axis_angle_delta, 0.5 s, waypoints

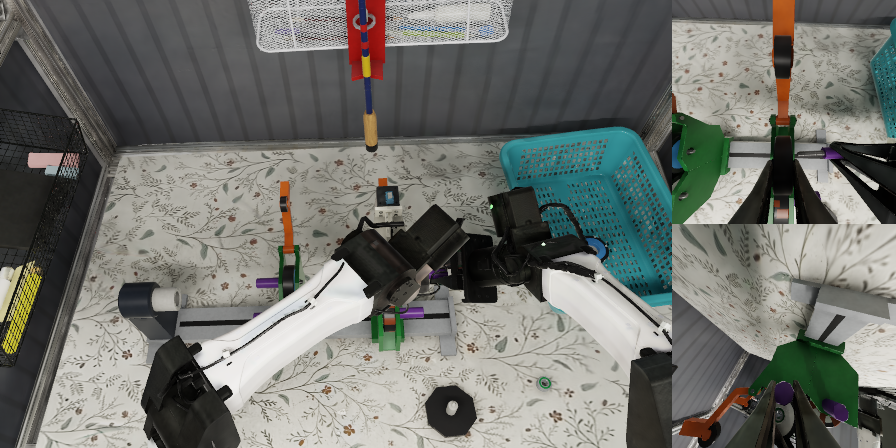R 383 -113 120, 27 61 -74, -93 -2 -36, 17. L 374 -30 178, 56 3 -82, 3 -100 -1, 18. Camera -16 -7 924, 53 7 -85, 2 -100 -7

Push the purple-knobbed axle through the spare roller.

right position: -0.2 0.0 -0.5; rotation: -0.44 0.88 0.17 1.1; gripper: 1.1
left position: 0.0 0.0 0.0; gripper: 1.6
